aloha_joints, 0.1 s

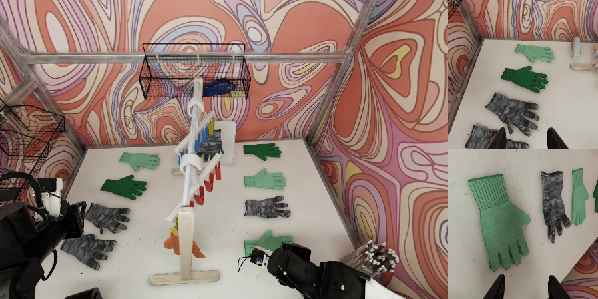R joints 64 35 32 -63 34 -23, 146 -223 134, 64 7 -76, 75 -23 62, 40. L joints 17 31 50 -49 8 5, 212 342 284, 86 11 -50, 13 -99 0, 37. Camera -62 -29 807, 68 -3 -74, -1 -100 3
[0.297, 0.536, 0.877, -0.860, 0.133, 0.082, 0.39, 1.113, 0.606, 0.559, -1.094, 0.586, -0.396, 0.42]

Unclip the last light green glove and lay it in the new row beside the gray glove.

done
